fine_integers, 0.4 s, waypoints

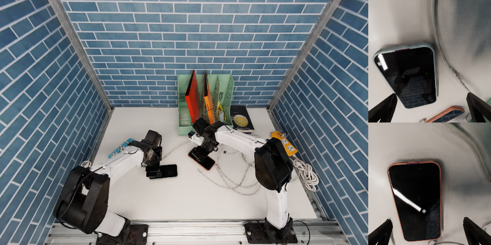R 354 -56 52, 11 7 -99, 72 -69 4, 90. L 289 180 55, 19 -18 -96, 98 2 19, 90. Camera -56 60 801, 64 -1 -77, -1 -100 1
35373,-5584,5231,-28697,-12212,-2043,9000,28854,18007,5465,20247,20394,73,9000

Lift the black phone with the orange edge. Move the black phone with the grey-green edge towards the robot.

34698,-5472,5253,-28547,-12507,-1551,9000,27914,18119,5168,19843,21115,-552,9000
